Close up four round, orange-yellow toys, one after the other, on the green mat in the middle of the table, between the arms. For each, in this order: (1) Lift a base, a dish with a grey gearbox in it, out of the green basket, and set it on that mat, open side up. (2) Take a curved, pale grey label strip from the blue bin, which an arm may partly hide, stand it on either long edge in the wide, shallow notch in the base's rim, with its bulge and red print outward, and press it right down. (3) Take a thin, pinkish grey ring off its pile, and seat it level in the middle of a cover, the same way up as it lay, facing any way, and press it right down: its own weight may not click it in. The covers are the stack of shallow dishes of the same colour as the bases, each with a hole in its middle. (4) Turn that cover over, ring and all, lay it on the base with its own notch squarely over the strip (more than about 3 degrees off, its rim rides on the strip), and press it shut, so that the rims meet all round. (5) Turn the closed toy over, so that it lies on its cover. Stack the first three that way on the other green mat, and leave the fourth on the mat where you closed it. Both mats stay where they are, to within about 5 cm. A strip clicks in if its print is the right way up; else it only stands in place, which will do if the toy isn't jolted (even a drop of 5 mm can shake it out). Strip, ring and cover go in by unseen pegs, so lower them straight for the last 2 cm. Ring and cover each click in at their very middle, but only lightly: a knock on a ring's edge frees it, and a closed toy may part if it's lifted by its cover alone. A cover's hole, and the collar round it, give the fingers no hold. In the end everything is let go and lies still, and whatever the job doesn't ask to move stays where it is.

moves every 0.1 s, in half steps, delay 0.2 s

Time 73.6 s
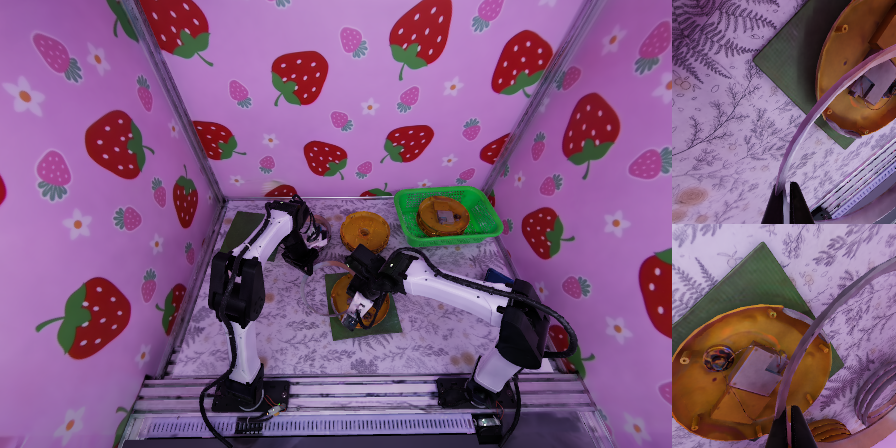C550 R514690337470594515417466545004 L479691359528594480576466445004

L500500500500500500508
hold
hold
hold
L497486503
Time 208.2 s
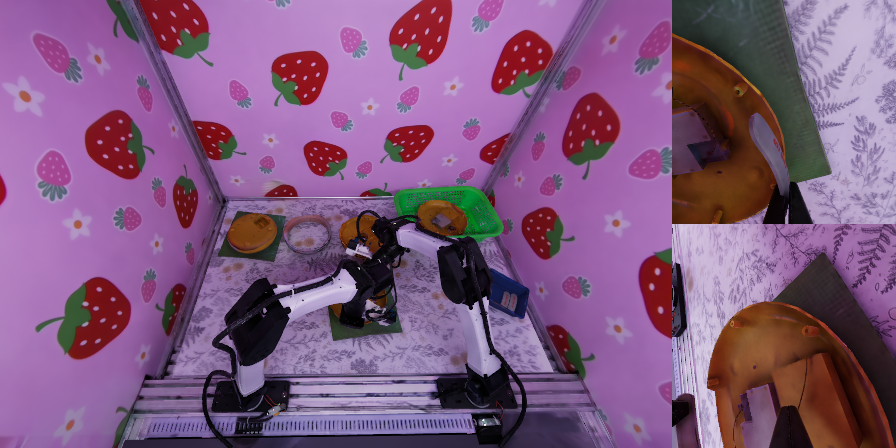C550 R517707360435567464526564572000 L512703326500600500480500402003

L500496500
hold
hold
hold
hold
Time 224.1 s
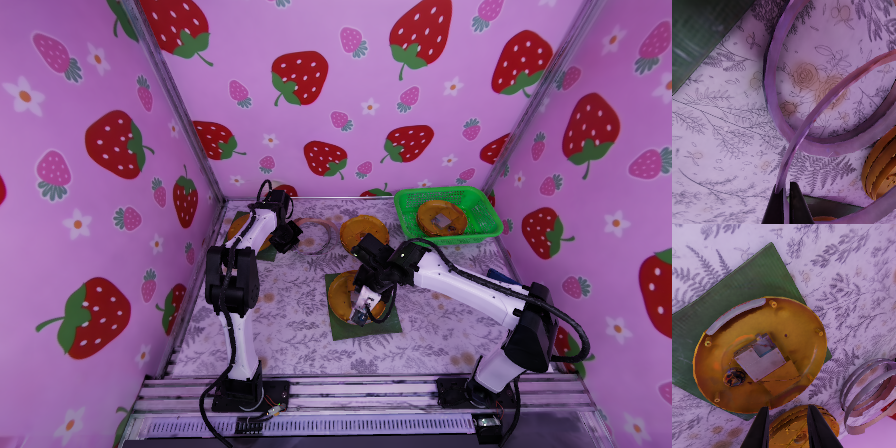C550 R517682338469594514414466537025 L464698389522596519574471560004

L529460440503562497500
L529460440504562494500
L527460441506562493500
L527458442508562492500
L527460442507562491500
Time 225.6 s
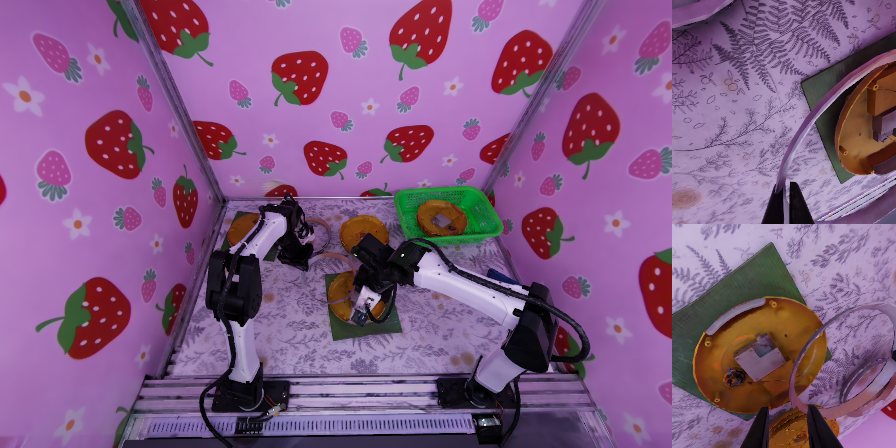C550 R517682338469594514414466537025 L475695365529595488590469470004

L515466478503526492500
L513468479501526493500
L514468477501530493500
L516470476502530495500
L514474481500524496500
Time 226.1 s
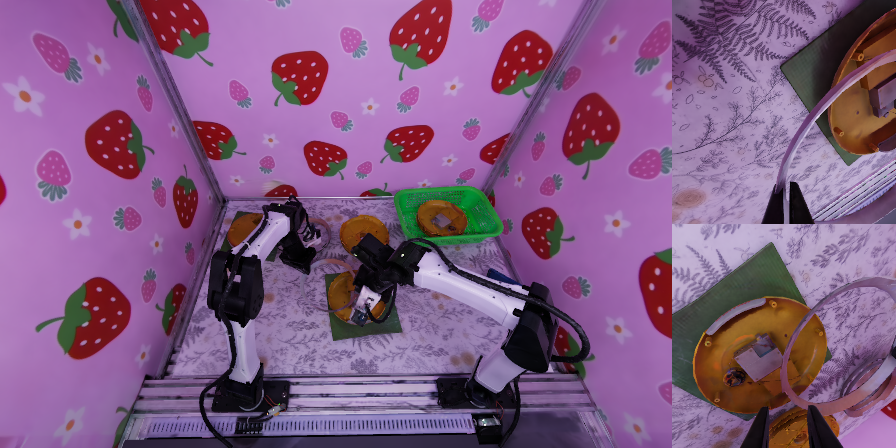C550 R517682338469594514414466537025 L477694362528595484583468455004

L509478485500516496500
L503478492500508496500
L501482493
L501482493
L501482493
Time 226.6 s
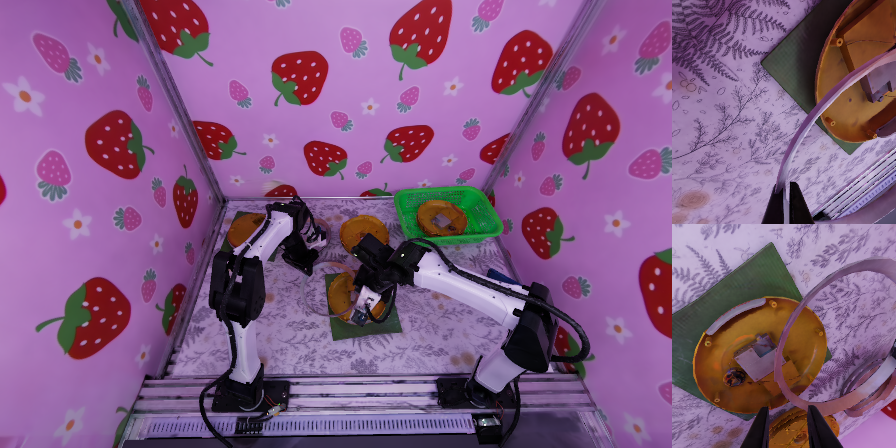C550 R517682338469594514414466537025 L478693360527594481578467447004

L502482495
L503484497
L503488497
L503492497
L504494498
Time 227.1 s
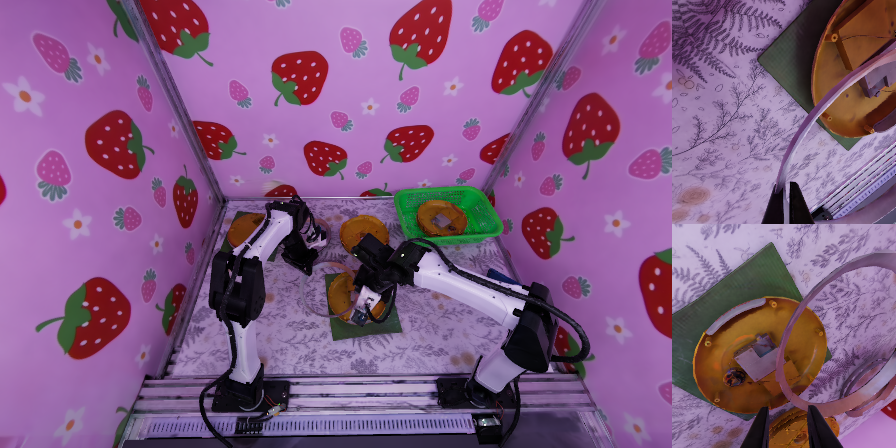C550 R517682338469594514414466537025 L478691359527594480577467446004

L502494499
L502494499
L500494500
L500496500
hold
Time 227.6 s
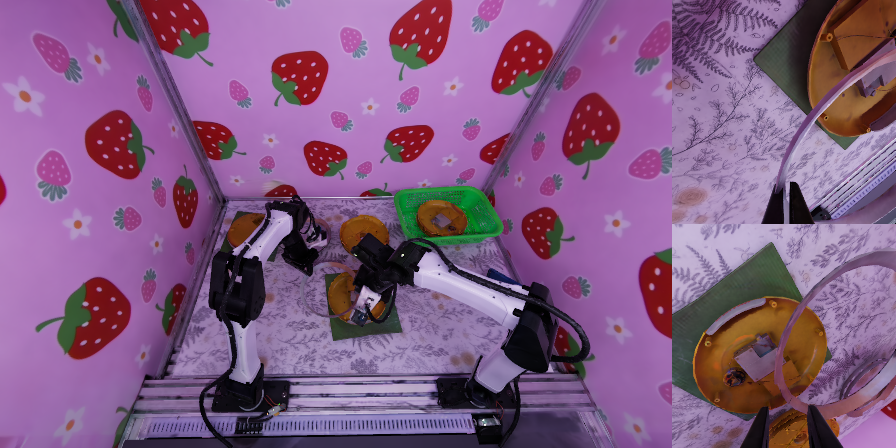C550 R517682338469594514414466537025 L479691359528594480577466446004

hold
hold
hold
R492512492500510500500
R486522488497518499500
R486526488497522499500
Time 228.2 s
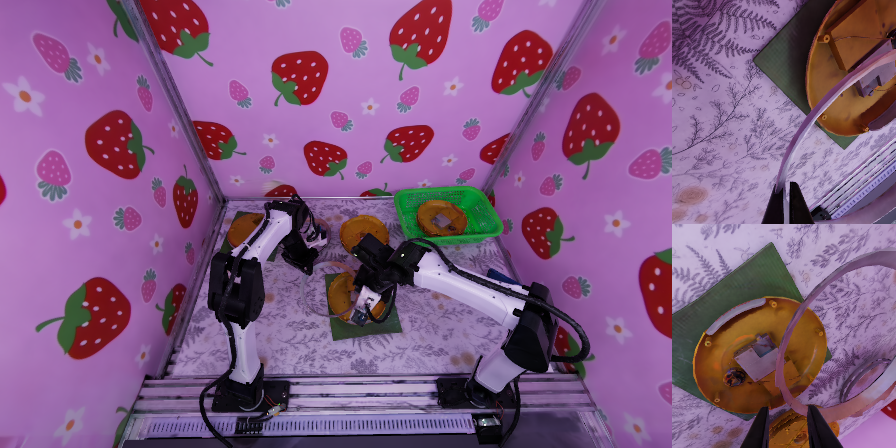C550 R517682338469594514414466538025 L479690359528594481577466445004

R485526491498520501500
R488524498500516500500
R490520502500512500500
R488518503502510499500
R490520502502506499500
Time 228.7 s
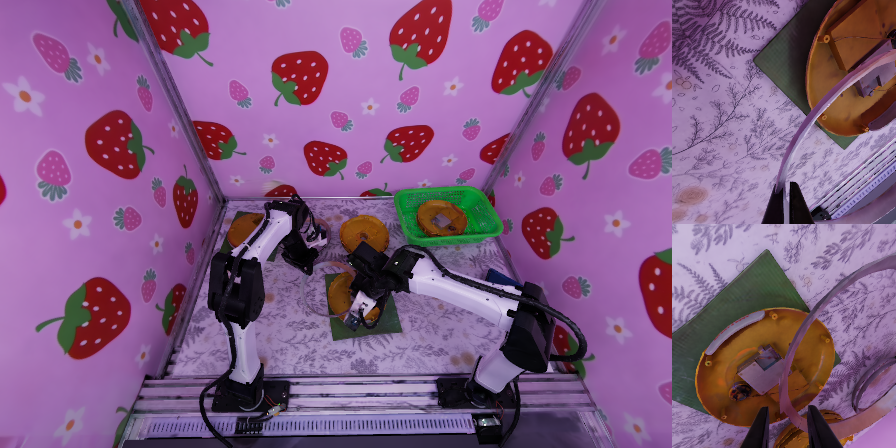C550 R515686336470594515417467546025 L479690359528594481577466445004

R492520501
R494516501
R494512501
R496508500
R495508498500504500500
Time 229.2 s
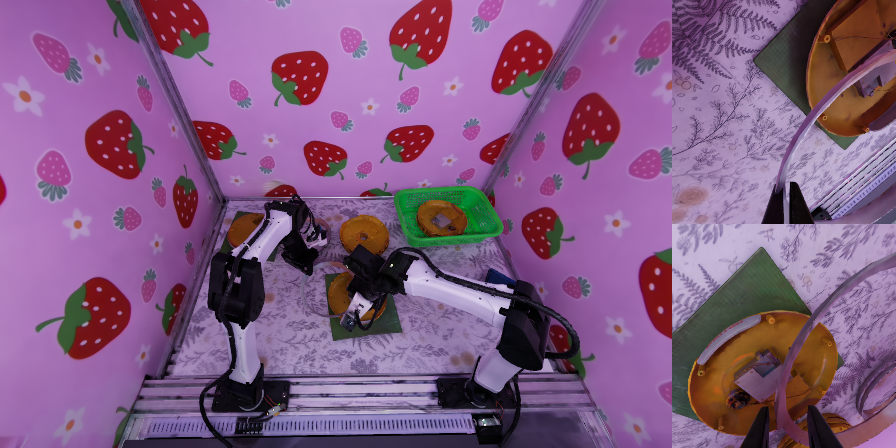C550 R514689336471594516418467547025 L479690359528594481577466445004

R497508497
R498508496
R499506498
R499506498
R499504498
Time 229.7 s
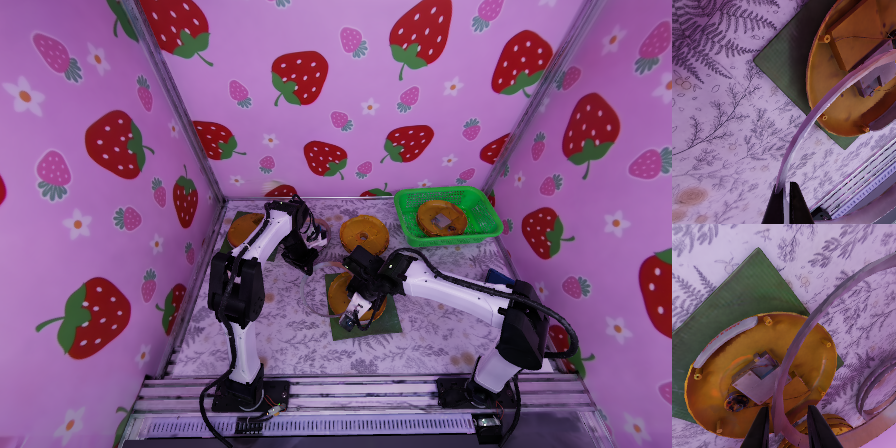C550 R513690336471594516419467548025 L479690359528594481577466445004

hold
hold
hold
hold
R500500500500500500480
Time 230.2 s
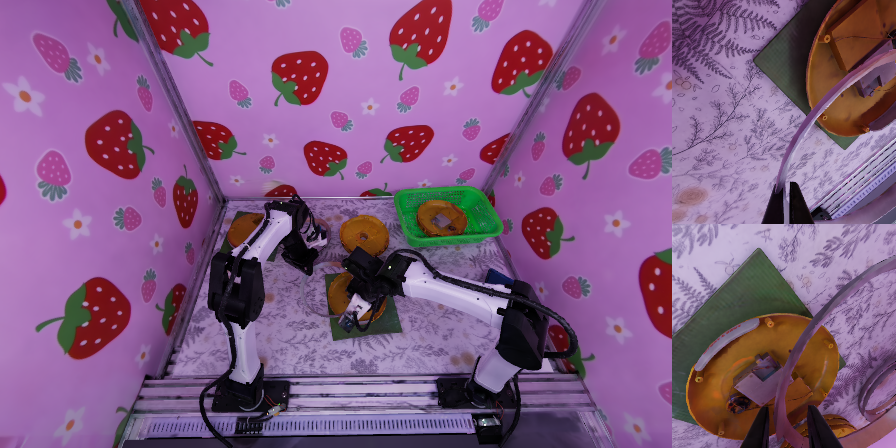C550 R513690336471594516419467549025 L479690359528594481577466445004

R500500500500500500480
R500500500500500500491
hold
hold
hold
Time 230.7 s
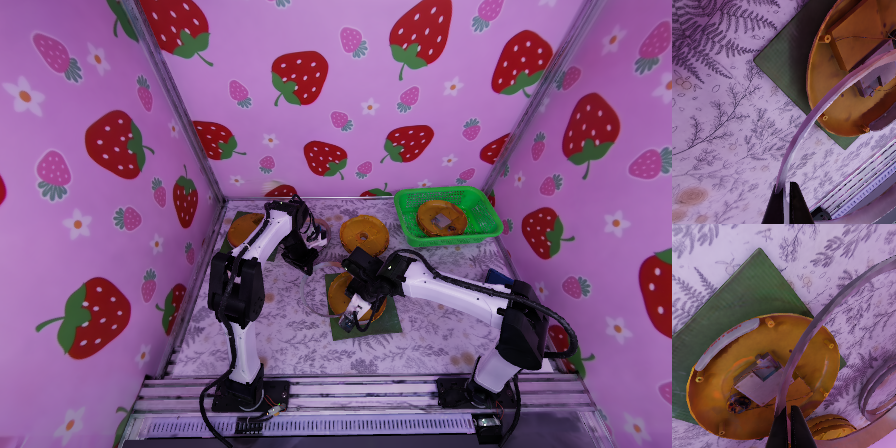C550 R513690336472594516419467549003 L479690359528594481577466445004

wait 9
L500500500500500500512
L500500500500500500512
L500500500498500501508
hold
hold
hold
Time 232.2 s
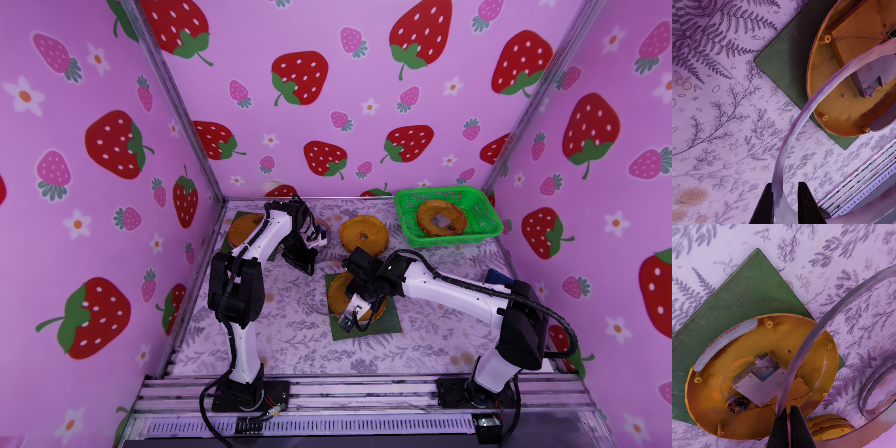C550 R513690336471594517419467549003 L479690359528594481577466445015

L497486503
L492472508
L494466516500494500513
L495472519498488501513
L503492527494474502507
